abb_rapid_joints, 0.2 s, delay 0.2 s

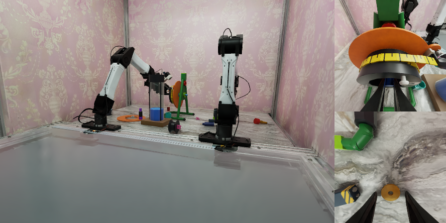R joints 0 96 51 -32 -1 1, 317 -304 14, 21 0 -98, 0 -100 0, 56. L joints -12 120 92 -42 68 69, 397 55 153, -8 -93 -36, -100 8 -1, 16. Camera -796 -343 273, 92 33 -19, 34 -94 0
T_ROB_R: MoveAbsJ [-0.2,95.6,50.9,-31.6,-0.6,0.8], vmax, fine, tool0;
T_ROB_R: g_MoveTo 56.1;
T_ROB_L: MoveAbsJ [-12.3,119.7,91.9,-41.9,67.9,69.4], vmax, fine, tool0;
T_ROB_L: g_MoveTo 15.9;

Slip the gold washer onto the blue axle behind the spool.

T_ROB_R: MoveAbsJ [-0.2,95.8,51.1,-31.8,-0.6,0.8], vmax, fine, tool0;
T_ROB_R: g_MoveTo 13.4;
T_ROB_L: MoveAbsJ [-12.2,119.6,91.9,-41.0,67.9,69.4], vmax, fine, tool0;
T_ROB_L: g_MoveTo 0.0;
